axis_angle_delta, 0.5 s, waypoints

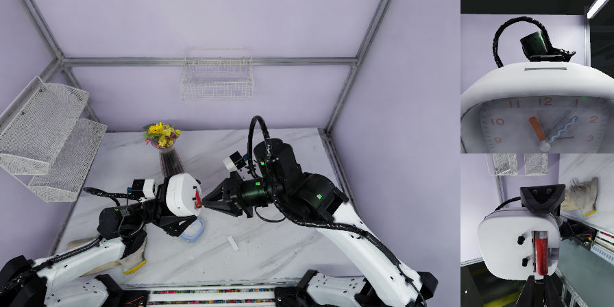R 139 -11 396, 1 92 -39, -2 -39 -92, 7. L 157 27 376, -1 -89 45, -100 1 0, 90. Camera -119 -52 889, 63 -2 -78, -2 -100 1

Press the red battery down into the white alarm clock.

right position: 0.0 0.0 -0.2; rotation: -0.71 0.48 0.52 1.0; gripper: 0.7
left position: -0.2 -1.4 0.8; rotation: -0.20 -0.10 -0.98 2.3; gripper: 4.9
